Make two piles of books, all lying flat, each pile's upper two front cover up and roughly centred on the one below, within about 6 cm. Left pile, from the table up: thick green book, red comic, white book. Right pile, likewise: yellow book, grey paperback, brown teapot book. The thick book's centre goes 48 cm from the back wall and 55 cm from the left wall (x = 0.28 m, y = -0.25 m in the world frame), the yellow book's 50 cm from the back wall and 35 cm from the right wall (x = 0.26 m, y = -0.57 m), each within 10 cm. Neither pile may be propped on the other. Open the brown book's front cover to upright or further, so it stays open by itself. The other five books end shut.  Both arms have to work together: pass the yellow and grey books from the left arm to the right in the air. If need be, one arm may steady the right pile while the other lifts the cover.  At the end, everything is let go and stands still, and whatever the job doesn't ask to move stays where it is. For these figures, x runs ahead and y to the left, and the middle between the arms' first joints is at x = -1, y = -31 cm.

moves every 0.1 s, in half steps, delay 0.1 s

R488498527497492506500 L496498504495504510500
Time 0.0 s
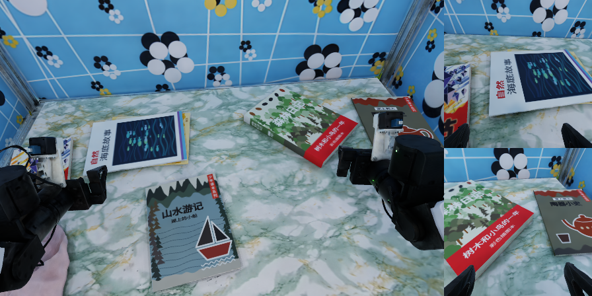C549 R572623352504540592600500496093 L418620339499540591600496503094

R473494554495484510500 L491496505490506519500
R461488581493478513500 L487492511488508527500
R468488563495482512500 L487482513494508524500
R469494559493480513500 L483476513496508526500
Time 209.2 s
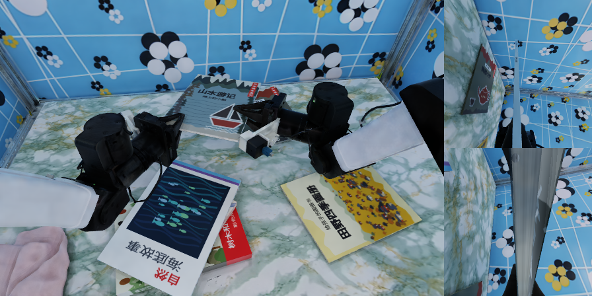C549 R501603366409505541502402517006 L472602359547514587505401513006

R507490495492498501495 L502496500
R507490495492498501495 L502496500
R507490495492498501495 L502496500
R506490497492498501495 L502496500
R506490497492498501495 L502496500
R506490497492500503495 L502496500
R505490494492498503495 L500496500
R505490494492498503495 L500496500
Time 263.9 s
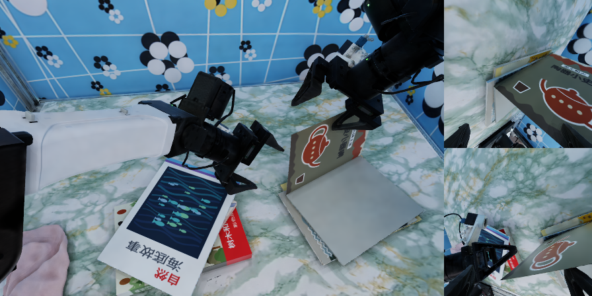C549 R537591346448583523582555486093 L515616334576564506555430545093

R476526546506504503500 L445404509521498488500
R473528554508504505500 L466422517521498490500
R471534556508504505500 L484436523519498490500
R473538556508506505500 L486444525517498491500
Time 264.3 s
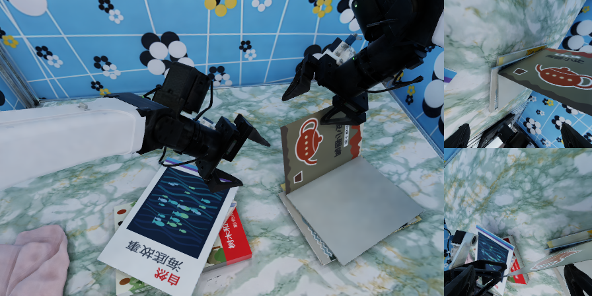C549 R533594352446580526581558488093 L509610332577563507555428544093

R475508552508506503500 L488442527517496491500
R478478548506506501500 L487440529519496492500
R485476535 L487440529519496490500
R488476525 L489440531519496490500
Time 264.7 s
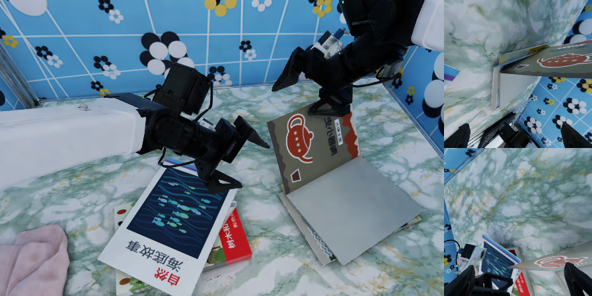C549 R529592361444576532579561492093 L509610331577564506555429544093

R493492511492504497500 L489438531519496490500
R493496513488504495500 L489440531521496490500
R495508506488504495500 L489440531521496490500
R496512502488504495500 L487440531521496490500
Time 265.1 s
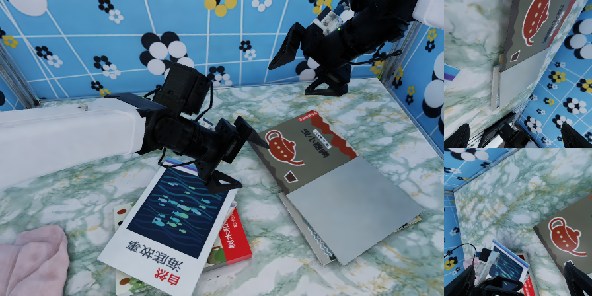C549 R527584365443574535578562495093 L509610331577563506555429544093

R498518500486504495500 L489440531519496490500
R498514504488504495500 L489440531519494490500
R497514506490506495500 L489438531519494490500
R498516502488506495500 L487440531519494490500
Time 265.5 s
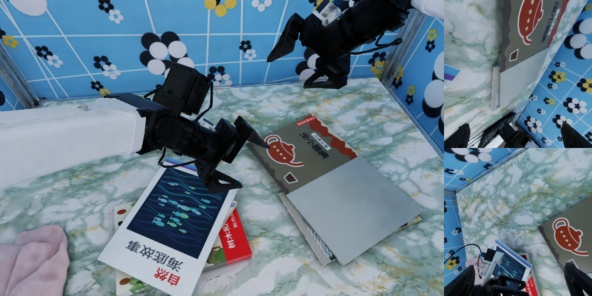C549 R526581366443575534578562495093 L509610331577563506555429544093

R496516504488506495500 L489440531519494490500
R497514508490504495500 L489440531519494490500
R500520504490504495500 L489438533521494490500
R500526500488504495500 L489438533521494490500
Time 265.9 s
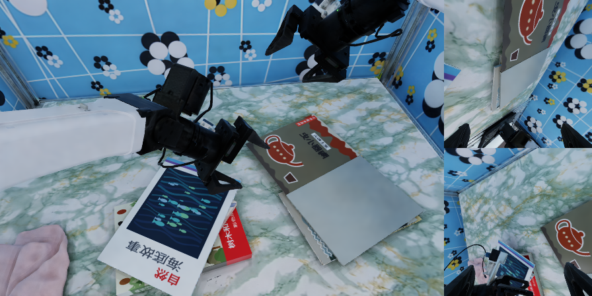C549 R525579367443574535578563495093 L509610331577564506555429544093

R502530498488504495500 L489438533521494490500
R502530500490504495500 L489438533521494490500
R502530500490504495500 L489438533521494490500
R502530502490504495500 L489440531519496492500
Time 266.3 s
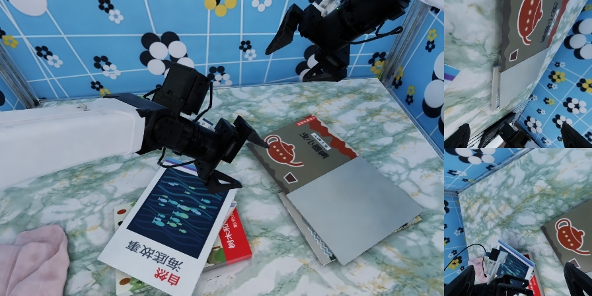C549 R525578367443575534578562494093 L508609332577563507555428543093

R502530502490504495500 L492452523515496493500
R500528502492504495500 L499470516510498495500
R500528502492504495500 L503482512508500497500
R502528502492504495500 L503484510506500497500
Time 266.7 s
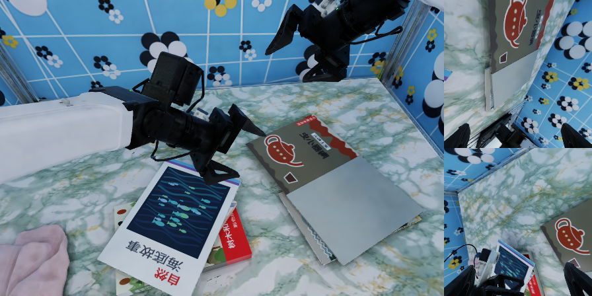C549 R525579367443575534578562494093 L507605334579561511552425541093

R502528502492504495500 L503486510506500499500
R500528502492504495500 L501486510
R500528502492504495500 L501486508
R502528502492504495500 L503486508
R502528502492504495500 L503486508
R502528502492504495500 L501486510
R502528502492504495500 L501486508
R502528502492504495500 L503486508
R500528500492504495500 L503486508
R502524500492504495500 L501486510
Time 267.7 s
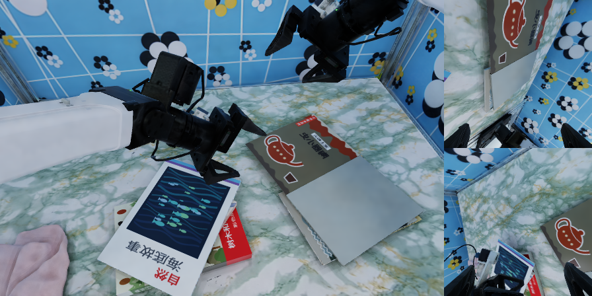C549 R525579367443575533578562493093 L507605334579560511552425540093

R502518500494504495500 L501486508
R504514500496504498500 L501486508
R504512498 L501486508
R504510498 L501486508
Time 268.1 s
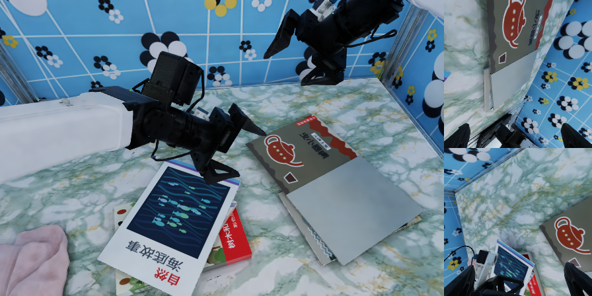C549 R525581367444576532578562491093 L507605334579560511552425540093

R504508500 L503486508
R504504500 L503486508
R504504500 L501486508
R504504500 L501486508
R504504500 L501488508
R504504500 L501486508
R504504500 L501488508
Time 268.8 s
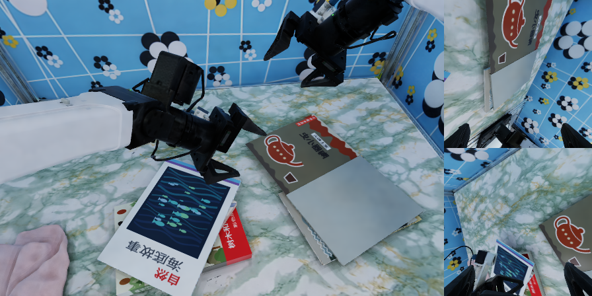C549 R525582367444576531578561490093 L507604334579560511552424540093

L501486508
L501488508
R502494502 L501488508
R502494502 L501488508
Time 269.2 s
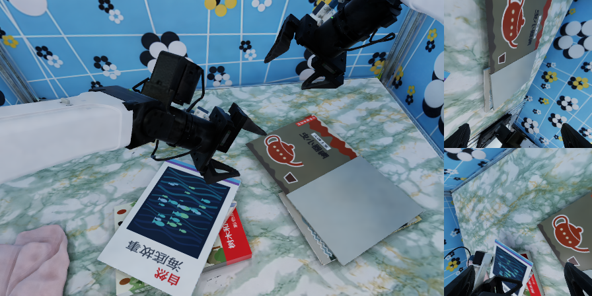C549 R525583367445577531579561489093 L507604334579560511552424540093

R500494502 L501488508
R500494502 L501488508
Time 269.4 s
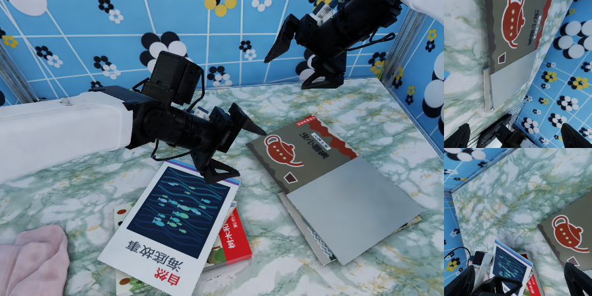C549 R525583367445577531579561489093 L507604334579560511552424540093

done
